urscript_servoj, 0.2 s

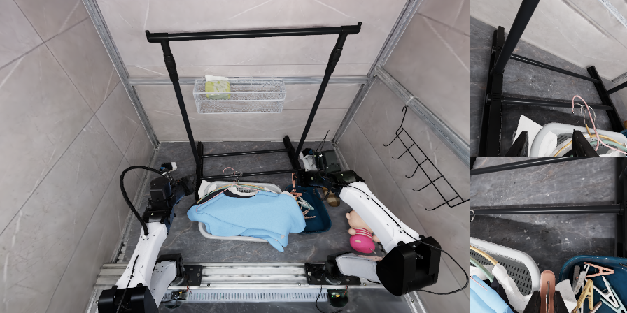R joints 14 73 61 -39 -12 12, 330 -191 209, 55 34 -76, 19 -94 -29, 12. L joints 4 52 30 -1 24 -27, 324 258 219, 87 -35 -35, -10 -82 57, 35. Camera -129 70 890, 65 0 -76, 0 -100 -1
servoj([0.2412, 1.2813, 1.0692, -0.6760, -0.2092, 0.2040]) # right
rq_move(221) # right
servoj([0.0754, 0.9134, 0.5215, -0.0095, 0.4146, -0.4760]) # left
rq_move(156) # left

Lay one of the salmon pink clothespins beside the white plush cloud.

servoj([0.2926, 1.2403, 0.9971, -0.4744, -0.3295, 0.4345]) # right
rq_move(255) # right
servoj([0.0146, 0.8892, 0.4864, 0.0681, 0.5583, -0.6599]) # left
rq_move(158) # left
